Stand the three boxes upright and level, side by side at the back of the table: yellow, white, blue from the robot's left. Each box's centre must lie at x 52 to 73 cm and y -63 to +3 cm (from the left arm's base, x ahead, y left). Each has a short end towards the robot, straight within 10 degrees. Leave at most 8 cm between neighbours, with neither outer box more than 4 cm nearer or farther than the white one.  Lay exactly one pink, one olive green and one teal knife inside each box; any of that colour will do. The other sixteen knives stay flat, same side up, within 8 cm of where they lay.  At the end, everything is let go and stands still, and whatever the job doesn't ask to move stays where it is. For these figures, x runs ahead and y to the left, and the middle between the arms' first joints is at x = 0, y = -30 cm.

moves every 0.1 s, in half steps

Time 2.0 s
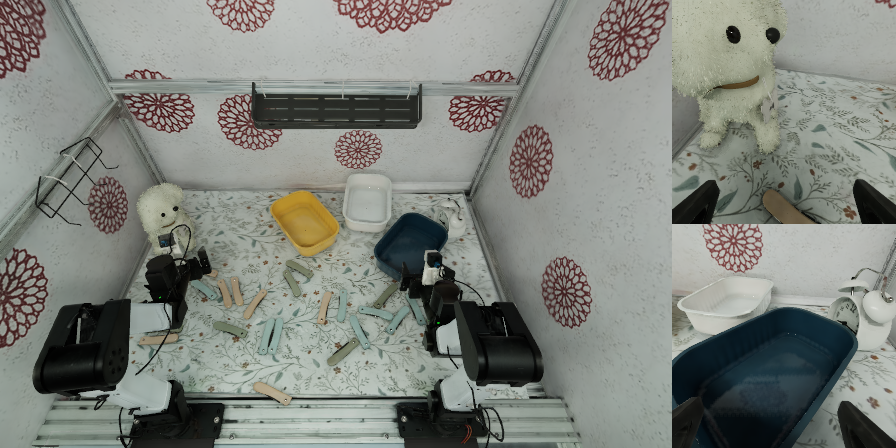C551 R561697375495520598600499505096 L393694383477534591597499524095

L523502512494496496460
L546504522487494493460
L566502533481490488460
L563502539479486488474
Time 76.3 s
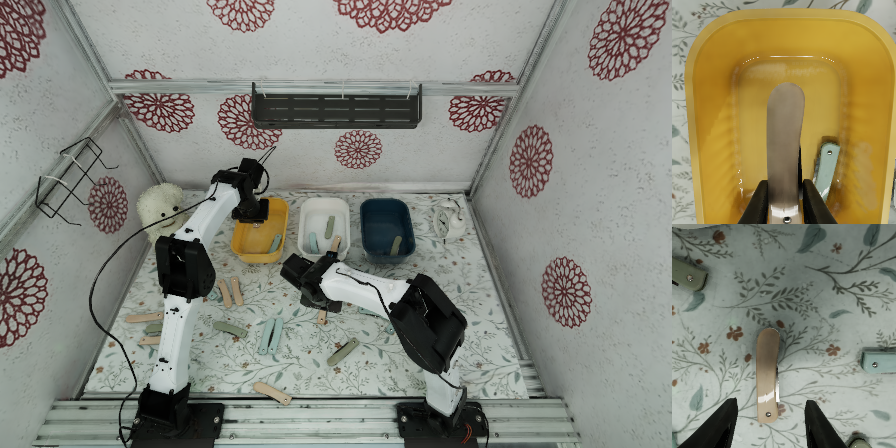C551 R494707350508594534598499478049 L439699416499595531600501499023

L498484504
L498484502
L498488502
L498496500
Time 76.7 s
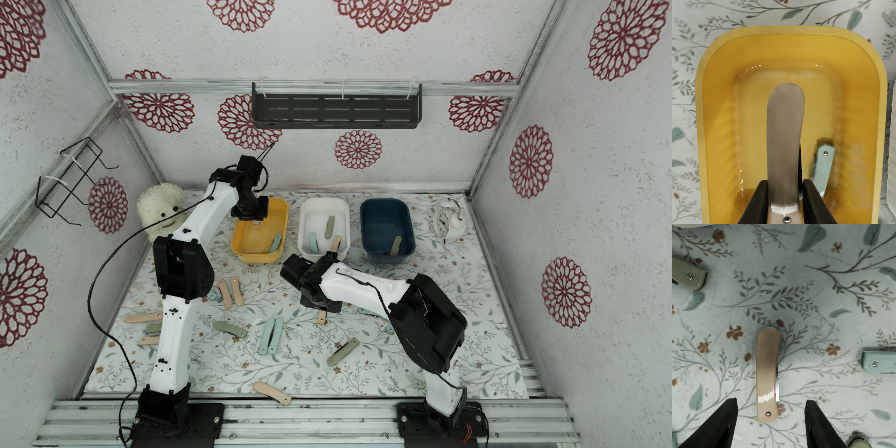C551 R494707350508594534598499478049 L439696417500594534600500499023

L496506498
L498510498
L498510498
L500508498
L498508498
L498508498
L498508498
L500508498
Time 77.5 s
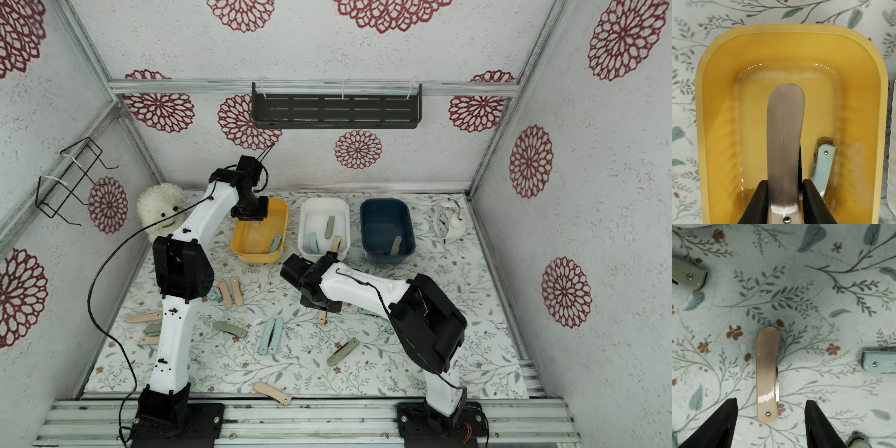C551 R494707350508594534598499478049 L439696417500594534600500499023

L500504500
L500504500
R494528505 L500524506
R487554507 L501544512
R487568509498498500500 L500566520
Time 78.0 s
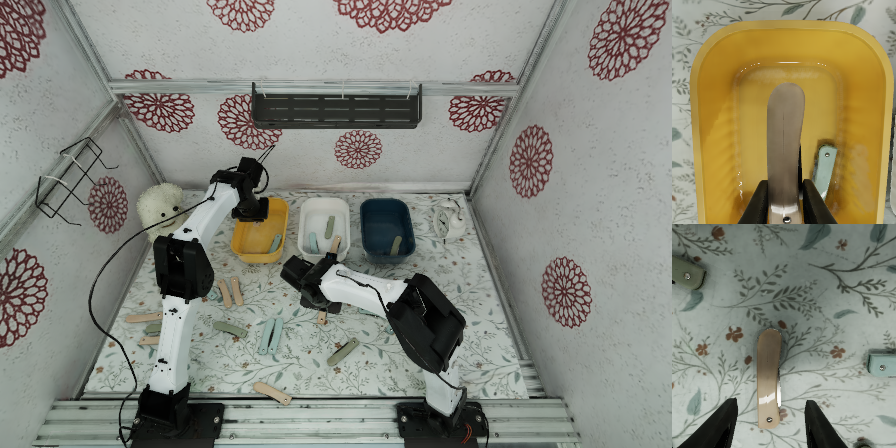C551 R494710351508594534598500478049 L439699417500594533600500499023

R487574509 L502578526
R487558507 L503586532
R487544507 L502598530498502502490
R490536505 L500592524
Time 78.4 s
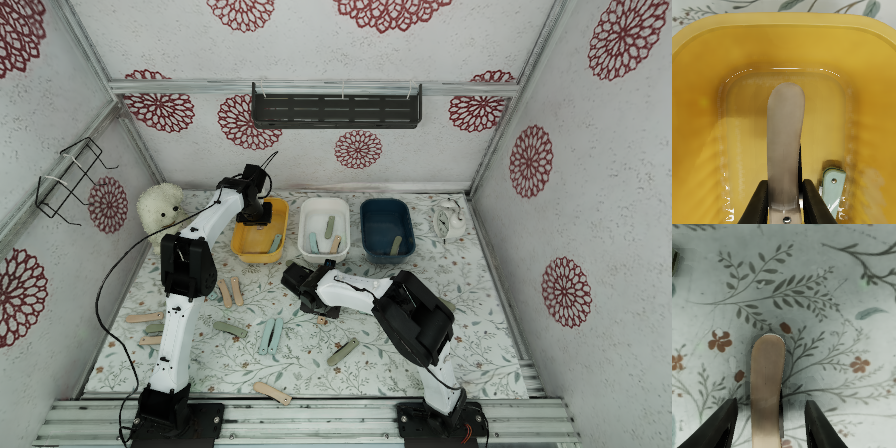C551 R493718351508594534598499478049 L440708421500594534600500499023

R492538503 L496580520
R494532502 L497562516
R494524500 L495552512
R496518500 L493544507
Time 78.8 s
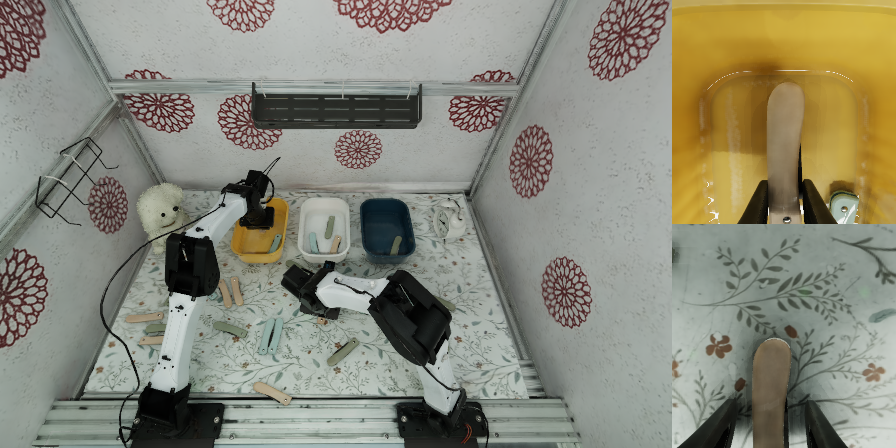C551 R492720352507594535598500478049 L441714422500594534600500498023

R498518498 L494540504
R498518498 L494532504
R498518498 L492532501
R498518498498498498460 L492534501496500502514
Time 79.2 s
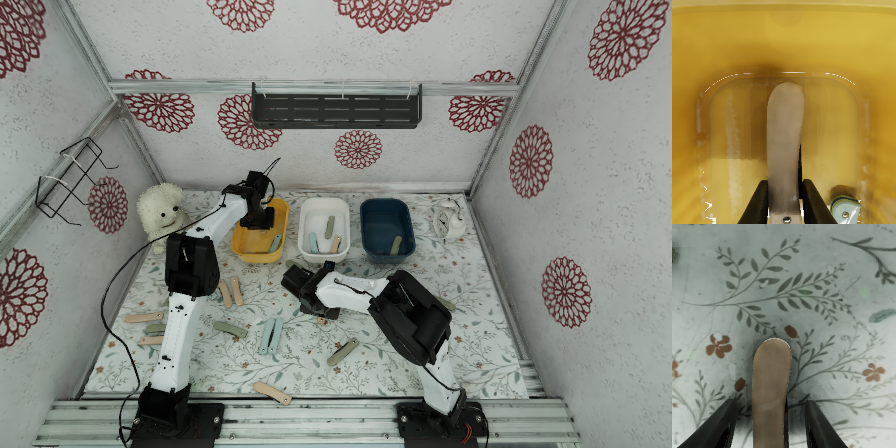C551 R492720352507593535598500478040 L441714423501594535600500498023

R498516498498498498460 L492534499494500502507
R498516496496498498470 L492530499494500502505
R498516496496498500479 L494522498
R498516496496498500479 L498504500
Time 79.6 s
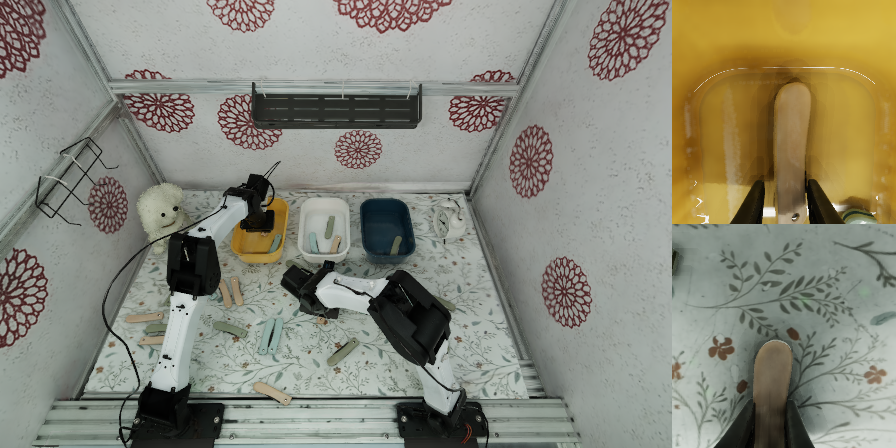C551 R492720352508593536598500479022 L440718423500594534600500498029

R498516496496498500479
R498516496
R508492505 L499474490
R517468515 L497446482
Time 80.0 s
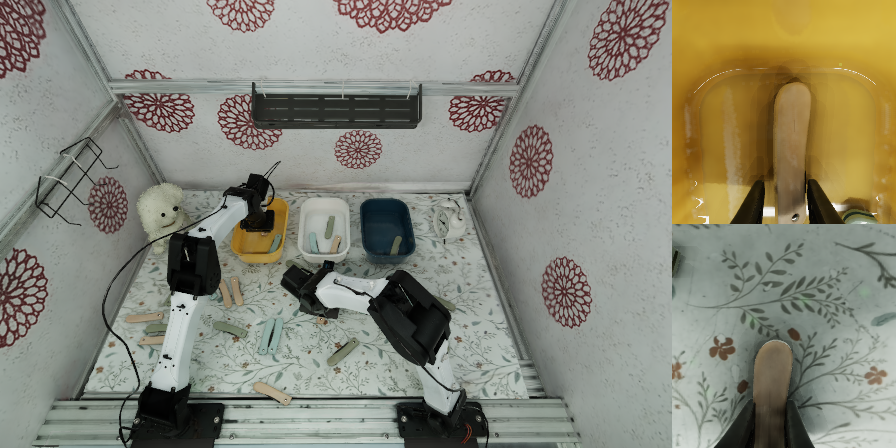C551 R492720352507593536598500480022 L440718422500594533600501498029

R526452528496496502490 L498418476
R531436537496494504490 L500394474
R536422547500492506490 L496370472508502499521
R532408549503488508490 L493354467510504497521
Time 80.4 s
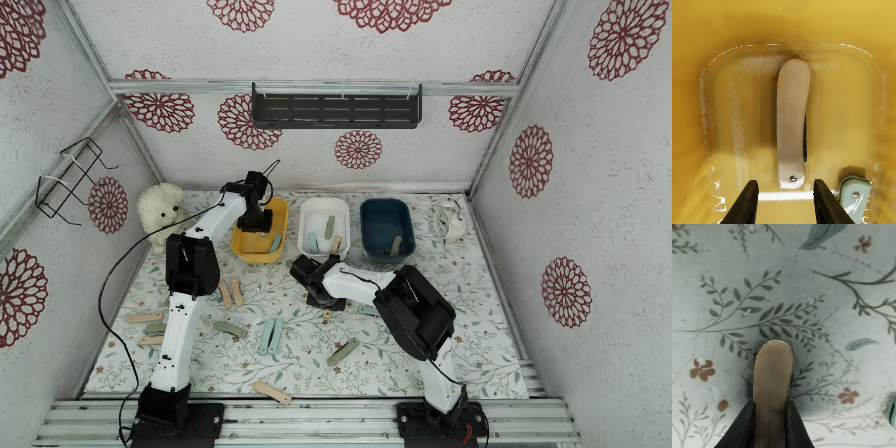C551 R497718357508595531598498481022 L439712418499596528600502497044

R526396548507486511490 L479362458512506497511
R524392548507484513490 L464388445510508497500
R526396546507484513490 L449428434506510498500
R528400546507484511490 L445448439508510499500
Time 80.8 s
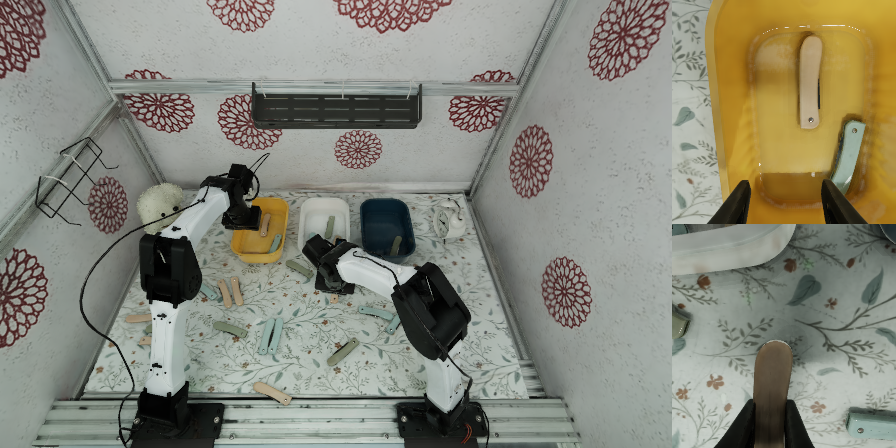C551 R501709364502595531599502487022 L431701409499596527600503495049

R531402545505484510490 L446456448512512497500
R530402547507484511490 L452454454514512495500
R536406549507484511490 L453450456516514495500
R540412549507484511490 L453450456518514495500
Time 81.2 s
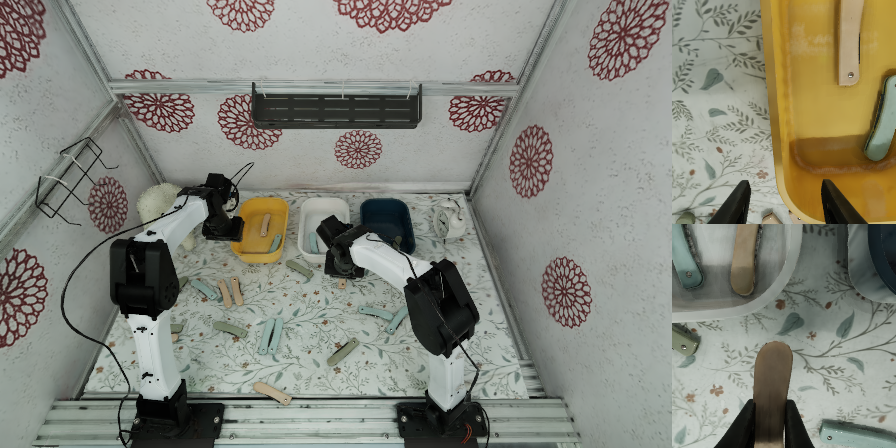C551 R506703371497595531600506493022 L421701398500597526600502491049

R540420551507484511490 L452454452518516495500
R542426554507484511490 L452460450516516495500
R542438556507482511490 L452466452516516495500
R542450556507482511490 L454472452516516497500
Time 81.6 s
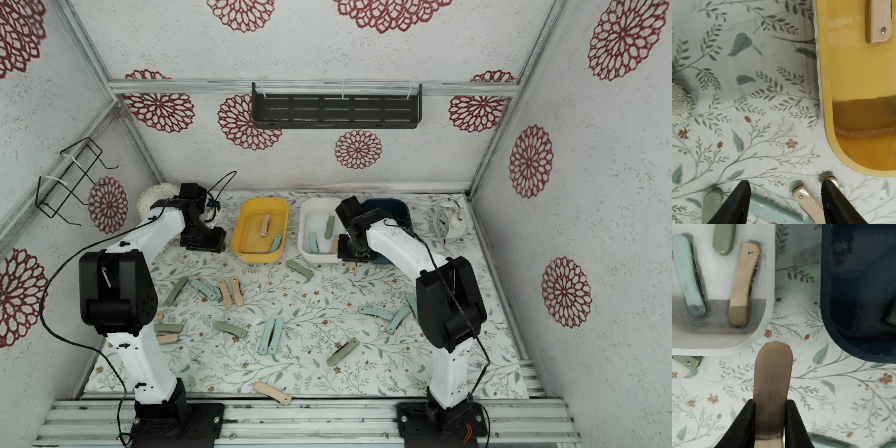C551 R513696380491594532599510499022 L410700388502596527599501487049

R542464558505482508490 L456480452514516497500
R540474557503482508490 L456484452514516497500
R539474559503482508490 L458490454514516497500
R540470557505482508490 L456494452514516497500
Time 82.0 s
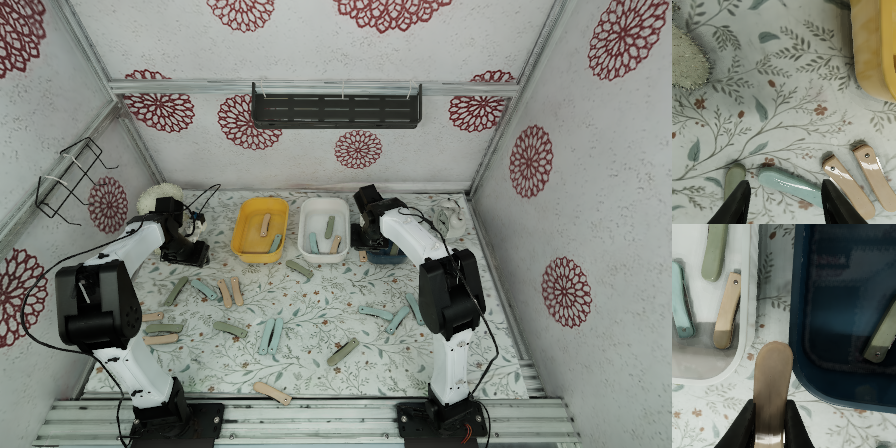C551 R520696389486594531599513505022 L400703378504596526599500483049

R542466558505484508490 L458496454516518499500
R540466557505484508490 L457498456516518499500
R527468538505486508490 L478488474516516499500
R524474532503486508490 L482486480516514499500
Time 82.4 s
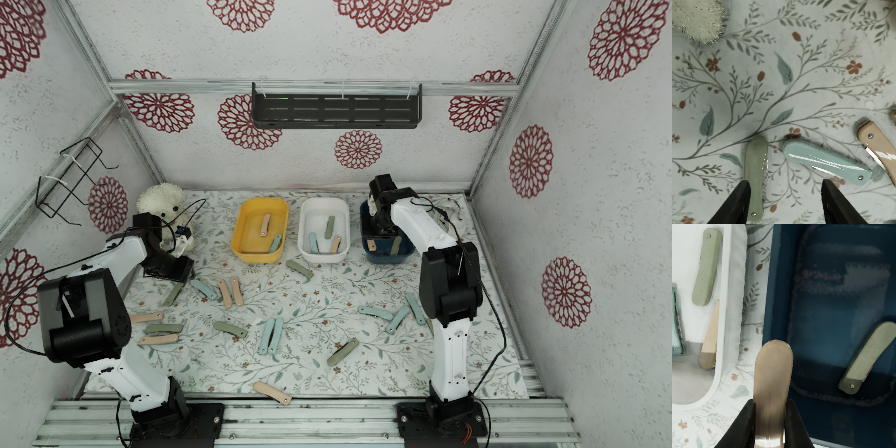C551 R527696398482593531598516510022 L392707370506596526598500479049

R522476526504488506490 L483486483516514499500
R523474534505490506490 L482490476514512499500
R520474526505492506490 L485486483512510499500
R518476520504494506490 L493484489512510499500
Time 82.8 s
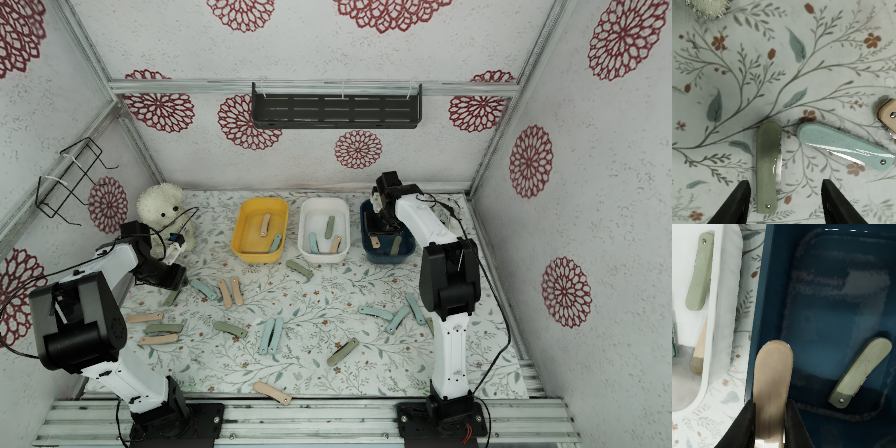C551 R529697401479593530597518514022 L387709366507596527597500476049

R513478515504494506490 L497482492514510499500
R509480515505494506490 L497484490512508499500
R509480513505496506490 L499482490512506499500
R511478515505496506490 L498480494512506499500
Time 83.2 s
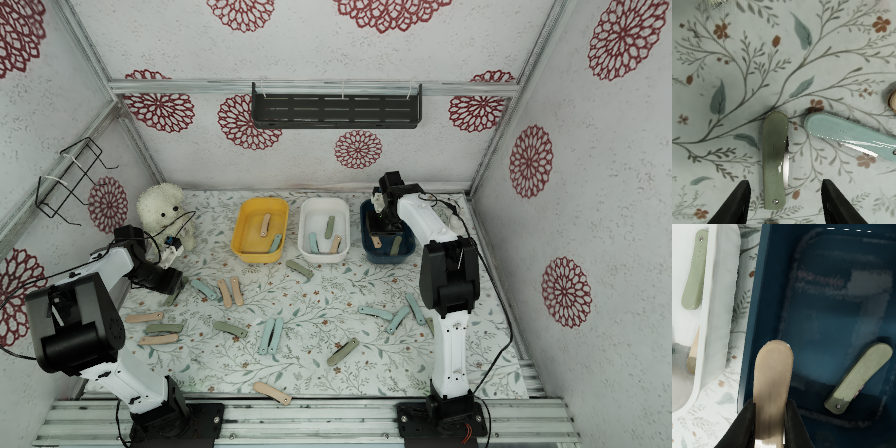C551 R530699402477593528597519516022 L385710364508596527596500474049

R511480517506498504490 L501482492512506499500
R511482519508498505490 L499482492512506499500
R509476517508498505490 L502482494512506499500
R507470517510498505490 L506478500512504499500
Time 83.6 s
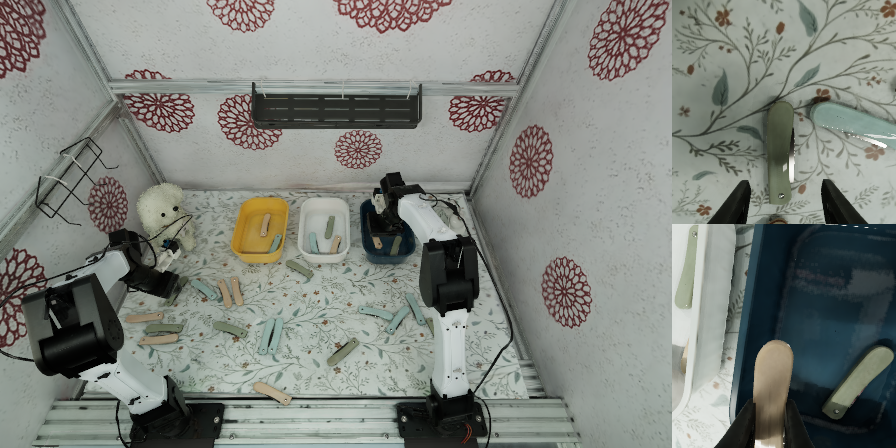C551 R531700403477593527597519517022 L383711362508596527596500472049

R507470515508498505490 L510476503512504499500
R507470515508500505490 L512476505512502499500
R507470515508500505490 L512476503510502499500
R507468515508500505490 L512478503510502499500
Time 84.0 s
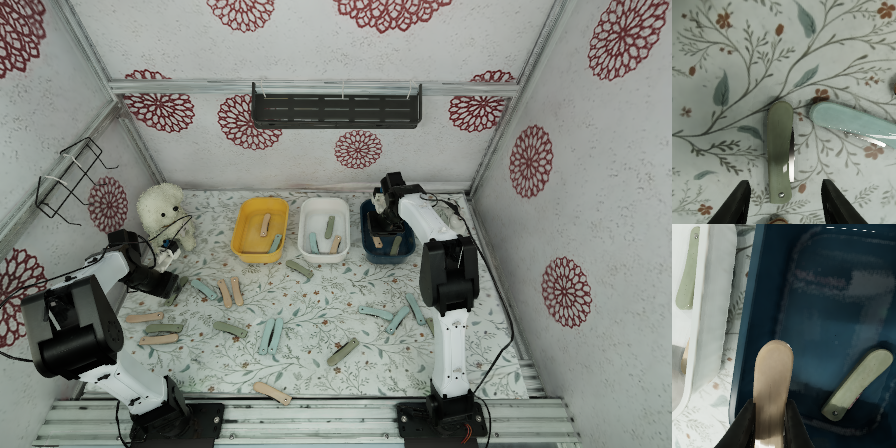C551 R531700404476593528596520518022 L383710362508595529596501472049

R505470510508500505490 L510480503508502499500
R504480504 L508490503506502498500
R500486500 L506498502
R498488498 L504502500
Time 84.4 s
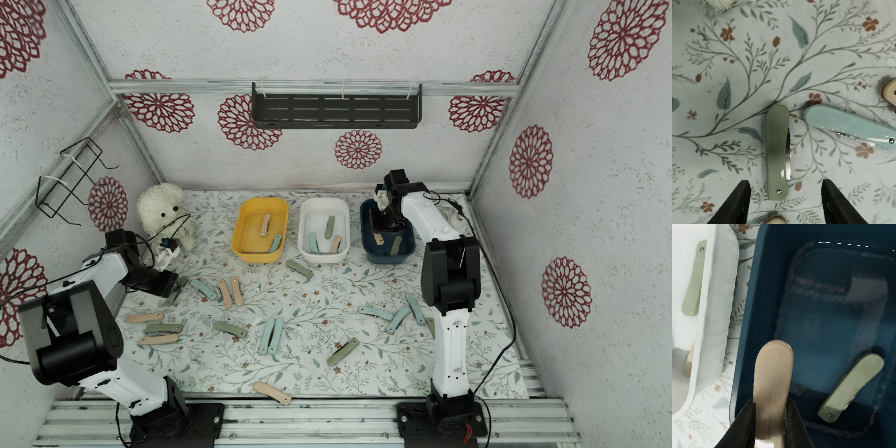C551 R532698405475592529596521518022 L384708362509594532596501471049

R498488498
R500488500
R500488500
R500490500
R500490500
R500490500
R500492500
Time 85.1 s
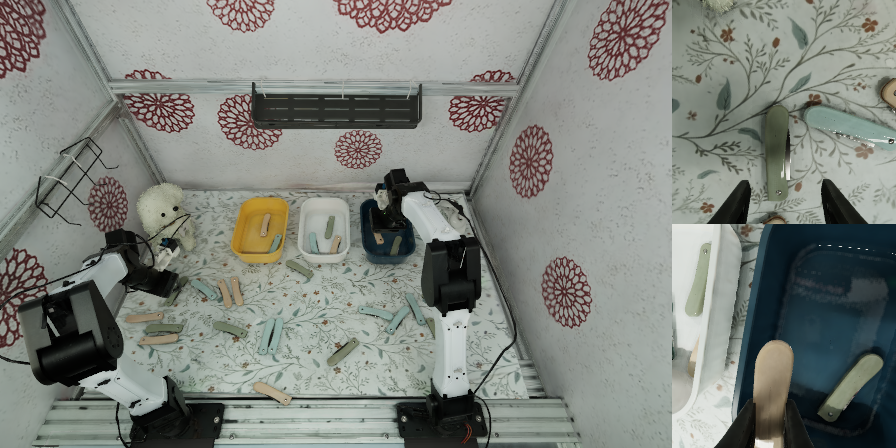C551 R531697405474592530596521518022 L384708363509594532596501471049

R500496498
hold
hold
hold
R500504498
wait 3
R500504498
hold
R504530500 L496524506
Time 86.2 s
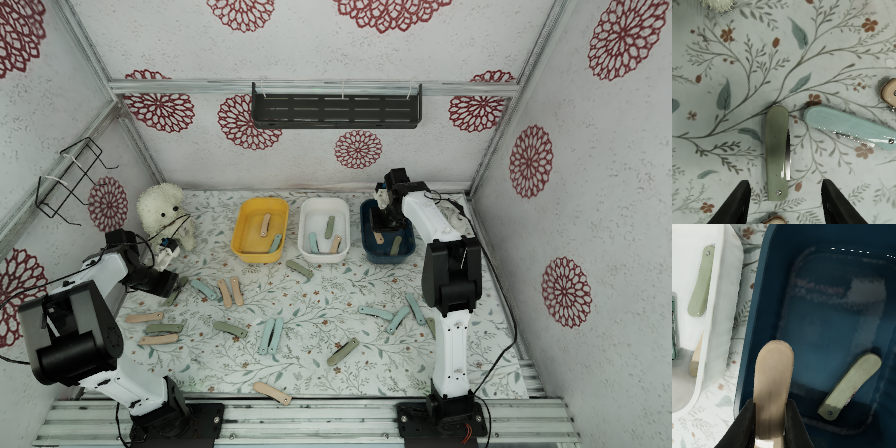C551 R532697405474592530596521519022 L384708363509594533596501471049

R506556500 L493548513
R508578503 L493560513
R509584511 L493566513
R511576519506502500490 L495554510
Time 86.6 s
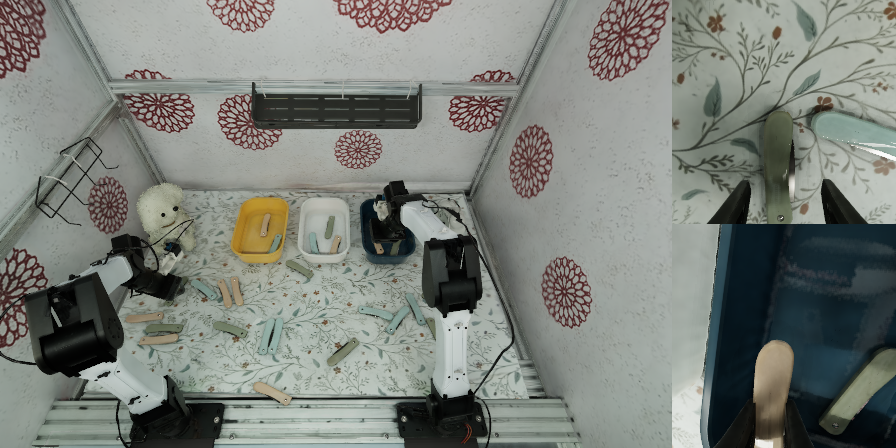C551 R533708402475593528596521518022 L384715364509594532596501471049

R508574523508500501490 L495542512
R506566521 L495536508
R505564516 L498536506
R503552514 L498530502
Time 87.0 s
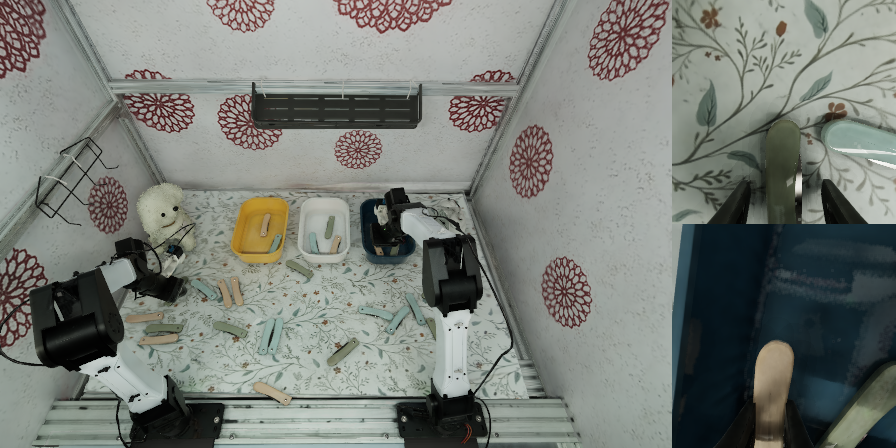C551 R533713404474591532596520519022 L383719365508594533596502471049

R503546510 L500524502
R504540506 L500516500
R504540502494500500490 L500516500
R504540500492500499490 L500516498
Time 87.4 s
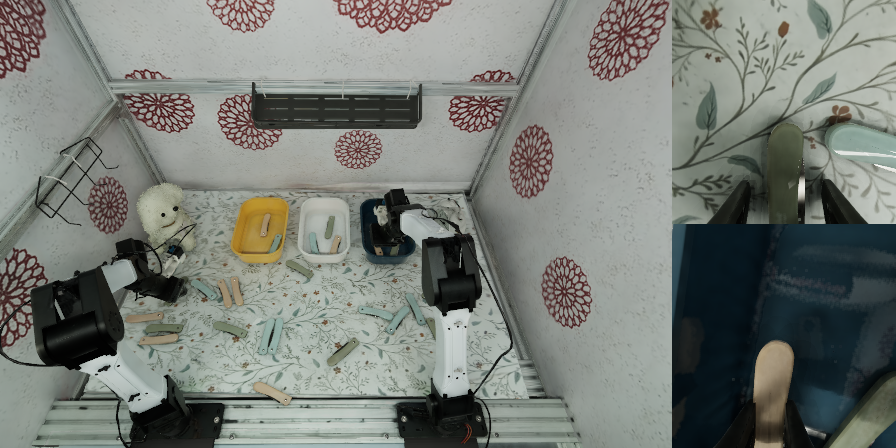C551 R533715405474591533596520519022 L383720365508594534596502471049

R504534498494500500490 L500516496
R502518500496500500514 L500514496496500498460
R498500504500500500509 L502514496496500498460
R498496504502500502507 L500514494494500500469
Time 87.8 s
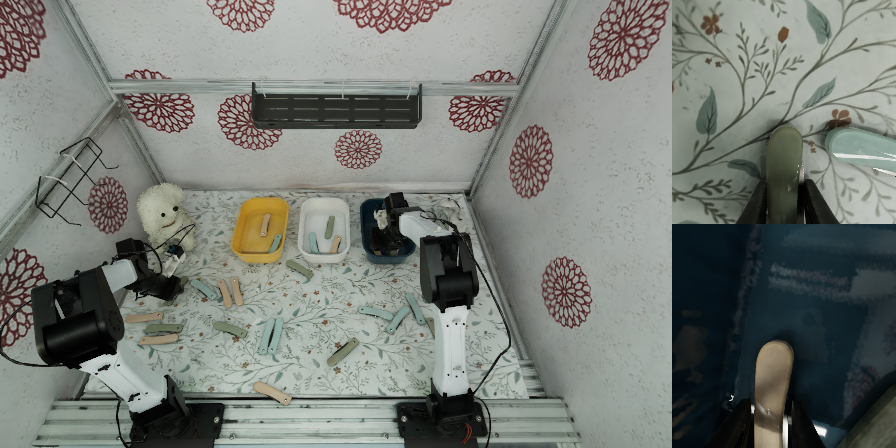C551 R534719404475592530596520518031 L383720366509593535596502471024

R498496504 L501514492494498500476
R498496502 L501514492494498500476
L501514492494498500476
R500472500 L499480492494498500490
R500444498 L499446490494496500490
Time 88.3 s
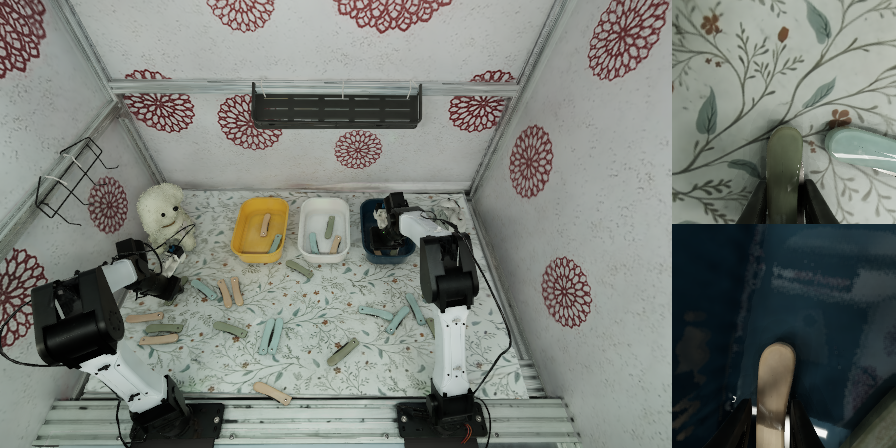C551 R533718405474592530596521518030 L383720366509594534596501471024

R498420494 L502418494494490502490
R499404488 L504392502498484506490
R498398470500492498520 L515382511503478510490
R497392458502482496520 L533386517503476510490
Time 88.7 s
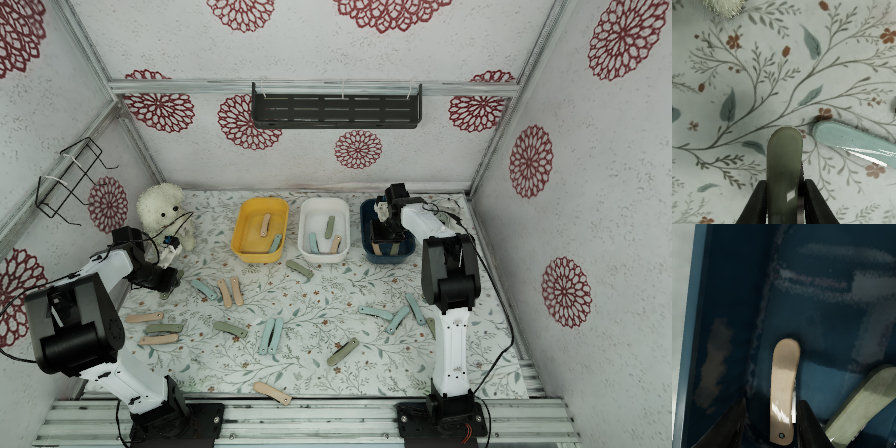C551 R533709404474592530596521520043 L385708367506594532597503476024

R495402439504470494512 L551408518501472508490
R492418425506462495500 L559424521499470508490
R491442411507456493500 L562438523501468508490
R492464401505452492500 L564442529503466510490
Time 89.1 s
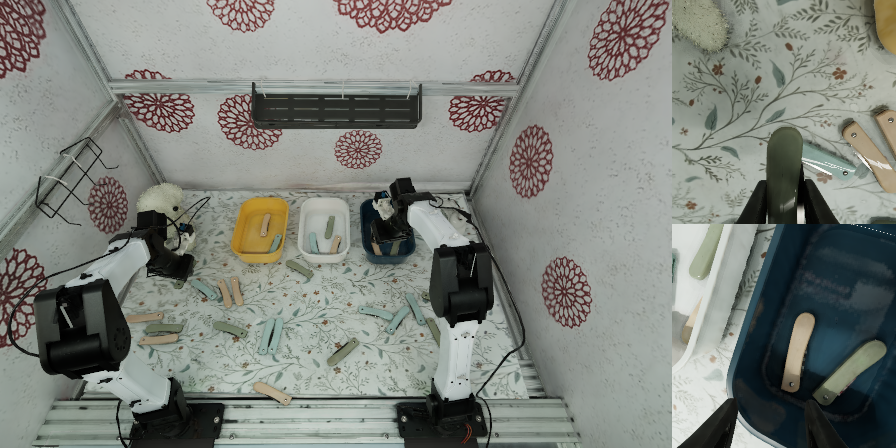C551 R534698395472592529592517536049 L397701370500595530598505483024

R490478401505450492500 L561444535507464511490
R488484403505450492500 L561448537507462511490
R484484404507448493500 L559456539505462510490
R482484404509448493500 L557464539503462510490
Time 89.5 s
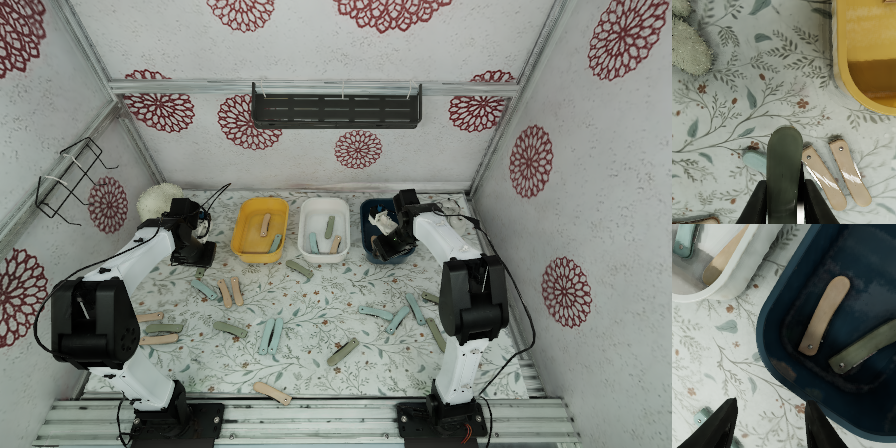C551 R534698382469592523582513556049 L410697377493595531599509494024

R480486402508446495500 L555466541503462510490
R480490404508448495500 L553466544503462510490
R479496406508448495500 L546466552503464510490
R479502406508448495500 L542468556503464512490
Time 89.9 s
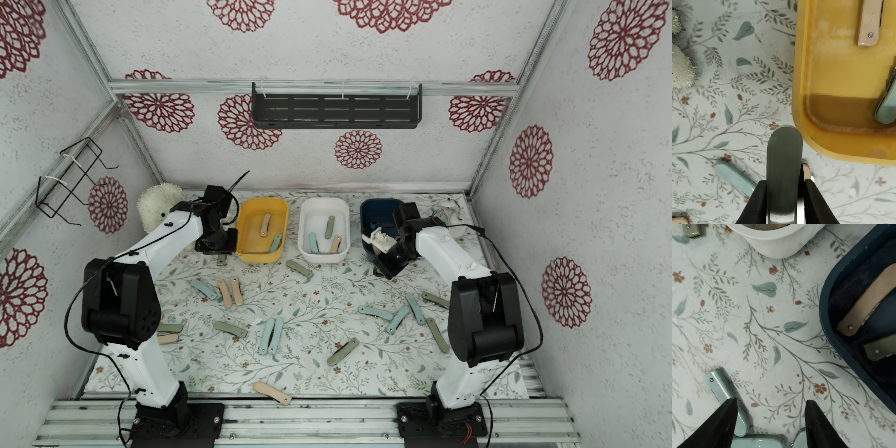C551 R532698368467593518567509574049 L421695386486595529599512506024

R481510408508448495500 L533474559503464512490
R483516412508448495500 L527478560503466512490
R487510439506460496500 L511480537503474510490
R486512449506464498500 L508484529501476510490
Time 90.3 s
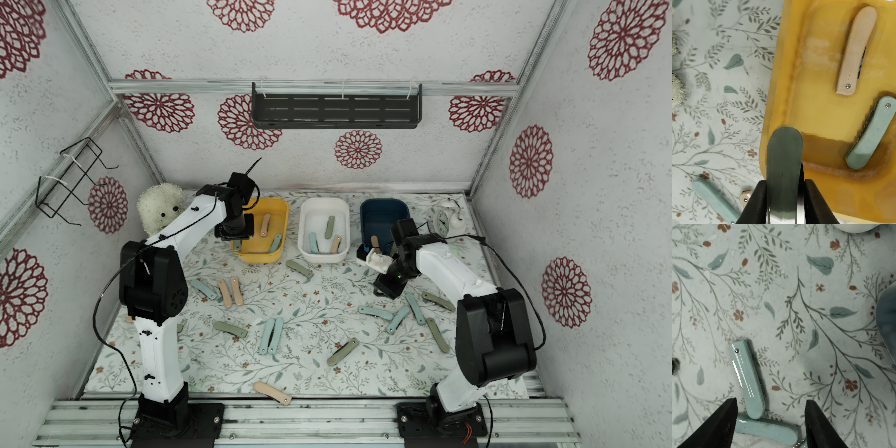C551 R531701357467593513550505587049 L428695397481594528597515518024

R488514455506468498500 L506486523501478512490
R488518447506468498500 L511484533503480510490
R487508457506474498500 L508488521503484510490
R489506465506478500500 L505486512501486510490
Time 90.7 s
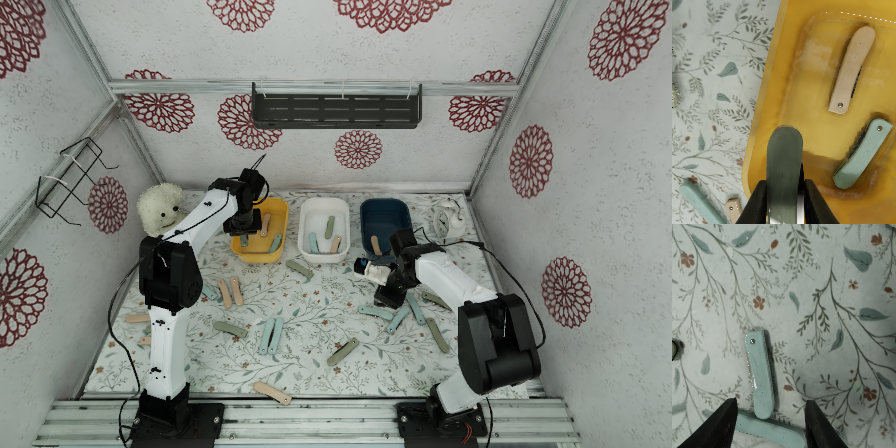C551 R531705352467594511538503592049 L431697403477594526595517525024

R488504471504480500500 L501484510501486510490
R490508469502482500500 L503482514503488508490
R490506469502484500500 L501486508503488508490
R492506469502486500500 L500486504501490508490
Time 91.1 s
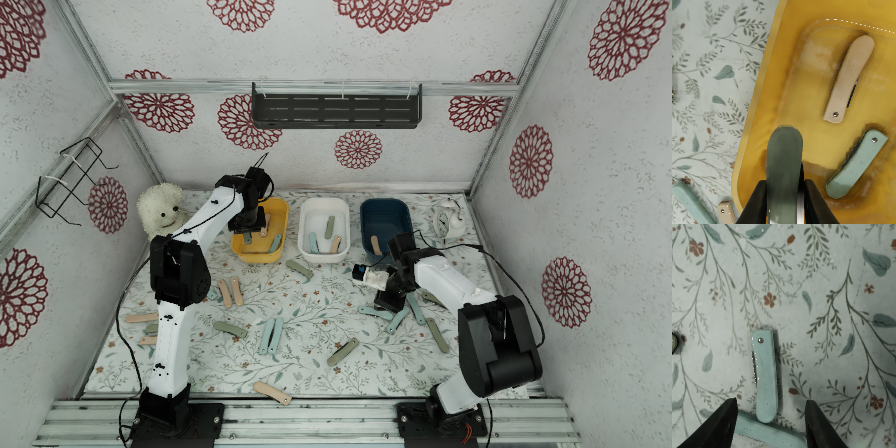C551 R531707350467594510532502595049 L432698405475594525594518528024

R492504471502486500500 L501484508503490508490
R492504471502486500500 L501484510503490508490
R492504473502488500500 L500482506503492508490
R492500475500490500500 L496482500501494508490
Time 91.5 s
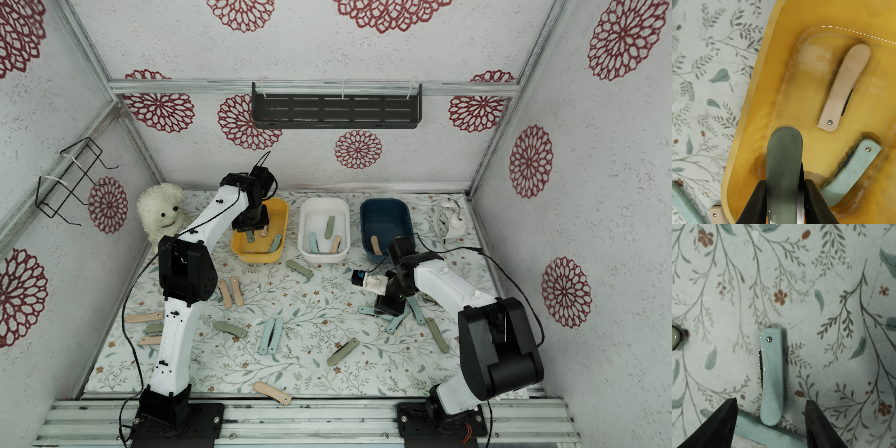C551 R530708348467594509527501596049 L434699408474593524593518531024

R493496481500494502500 L495480494501494508490
R493494483 L492478495503496508490
R493494483 L494478496503496508490
R493494481 L494478498503496508490
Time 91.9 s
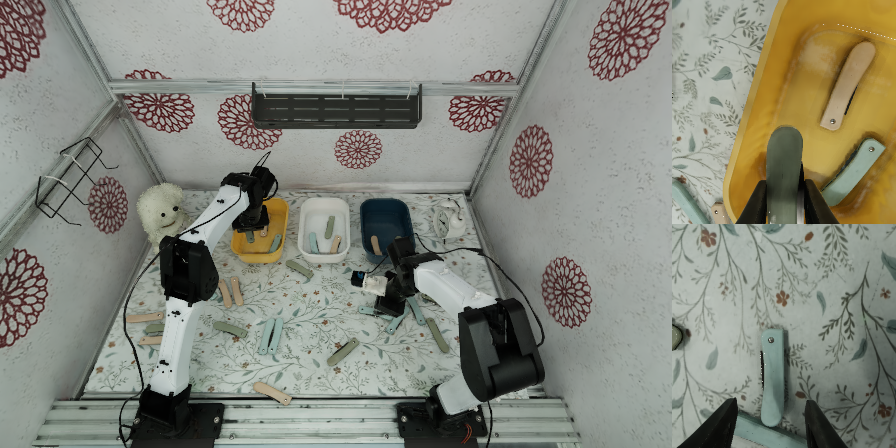C551 R530708348466594509526500596049 L433698407472593524593520532024

R495496484 L496480498504496506490
R497500486 L496486500
R499502490 L494498498
R501502492 L496498498
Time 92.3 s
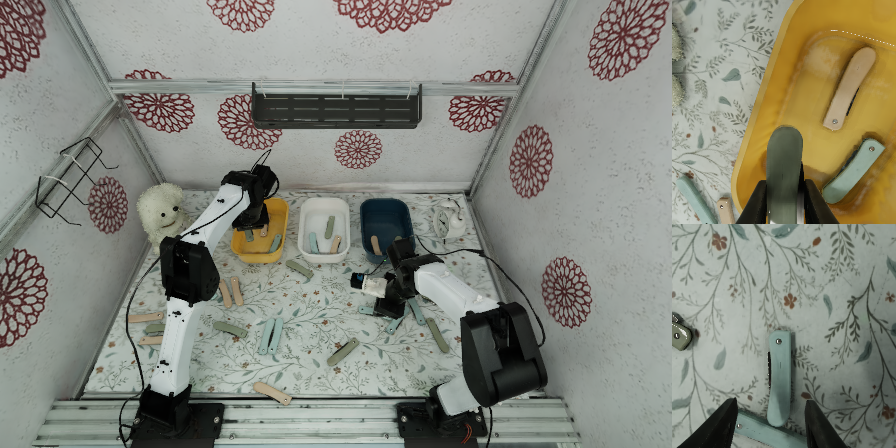C551 R529707346466593509525500597049 L433696407469592524592522533024

R500500496
hold
hold
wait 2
R500524506 L500526502
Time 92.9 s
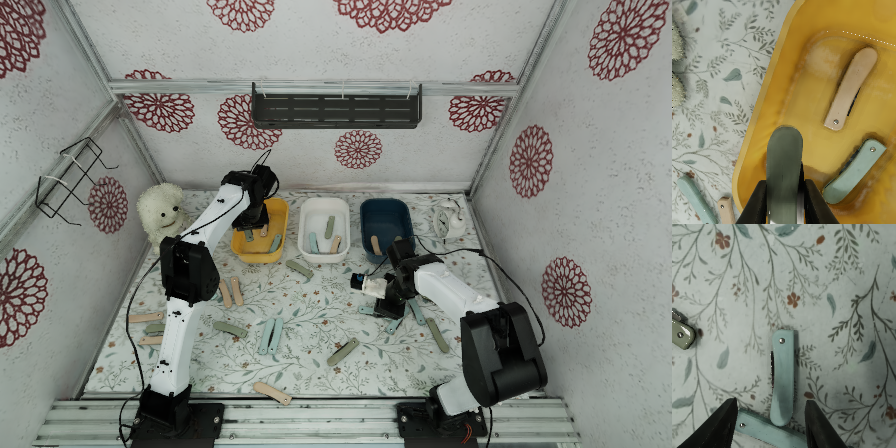C551 R530708346466594508525501597049 L433697407469592524592522533024

R497548512 L502552502500502498490
R497562514 L502578502
R497564518 L503574508506504496490
R497550518 L506554521512504495490
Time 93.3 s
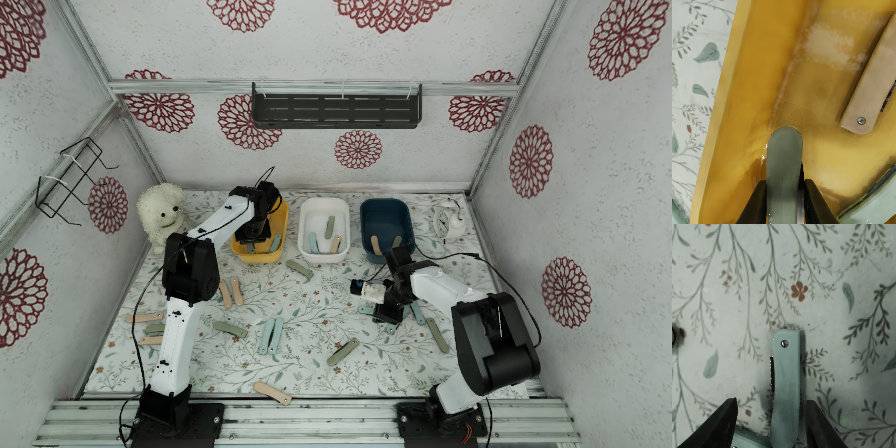C551 R530716345466594506525503597049 L432712404467593518591526532024

R494540520 L508540525516504495490
R495534518 L508520527517504493490
R497534514 L504514520512502495490
R497526510 L505498518510502497490
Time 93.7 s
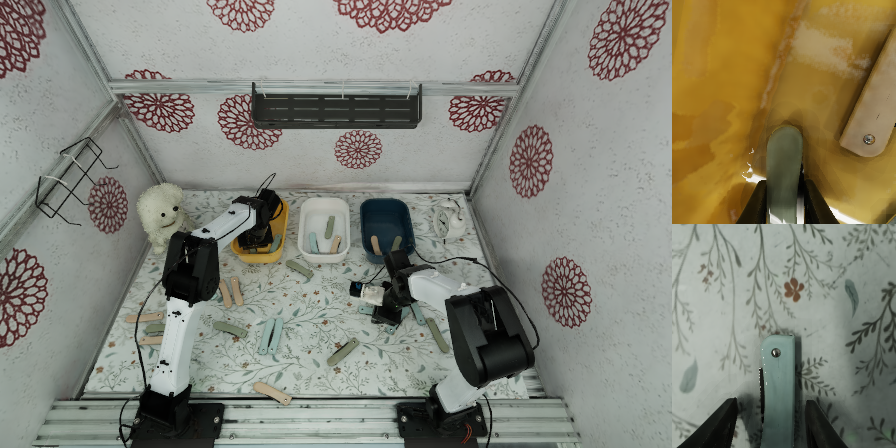C551 R529720347466594508525501597049 L433718406468592522592524533024

R497518508 L503496512508502497490
R497512508 L502496506504502496490
R498512506 L500496504
R500512504 L500494502
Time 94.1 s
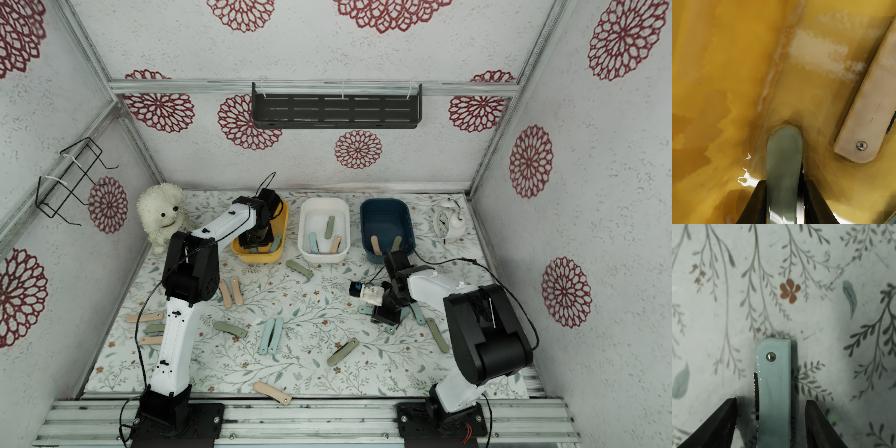C551 R529720347465593509525500597049 L433718407469592524592523533024

R500510502 L500494500
R500510500498500498460 L502496500502502498514
R502510500498500498460 L502496498500502498505
R504510498498500496469 L502496500
